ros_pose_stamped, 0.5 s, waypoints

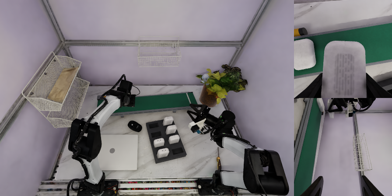R 343 -189 229, 63 78 -1, 1 0 100, 61. L 450 176 163, 55 -3 -84, -8 -100 -1, 60. Camera -119 70 887, 64 -2 -77, -2 -100 1
right_pose: {position: {x: 0.3431, y: -0.1891, z: 0.2287}, orientation: {x: 0.240, y: 0.669, z: 0.664, w: 0.232}}
right_gripper: {position: 0.0608}
left_pose: {position: {x: 0.4505, y: 0.1759, z: 0.1633}, orientation: {x: 0.957, y: -0.038, z: 0.287, w: 0.004}}
left_gripper: {position: 0.0599}

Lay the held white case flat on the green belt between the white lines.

right_pose: {position: {x: 0.3440, y: -0.1923, z: 0.2287}, orientation: {x: 0.242, y: 0.669, z: 0.664, w: 0.232}}
right_gripper: {position: 0.0597}
left_pose: {position: {x: 0.4935, y: 0.2092, z: 0.1114}, orientation: {x: 0.952, y: 0.057, z: 0.302, w: -0.018}}
left_gripper: {position: 0.0447}
